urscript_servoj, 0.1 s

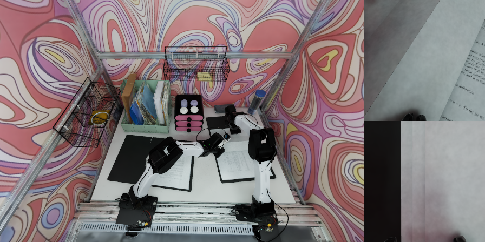R joints 13 131 104 -46 24 93, 505 -261 32, 34 -35 -87, -94 -16 -30, 43. L joints -52 126 83 -1 0 0, 346 -149 34, 44 -57 -70, -79 -61 -1, 2. Camera -143 38 891, 63 8 -77, 9 -100 -2
servoj([0.2232, 2.2945, 1.8101, -0.8083, 0.4251, 1.6239]) # right
rq_move(141) # right
servoj([-0.9138, 2.2025, 1.4502, -0.0120, -0.0018, -0.0001]) # left
rq_move(250) # left

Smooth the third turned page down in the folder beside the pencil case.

servoj([0.2234, 2.2842, 1.9066, -0.9140, 0.4357, 1.6184]) # right
rq_move(137) # right
servoj([-0.9162, 2.1599, 1.5231, -0.1274, -0.0021, -0.0012]) # left
rq_move(251) # left
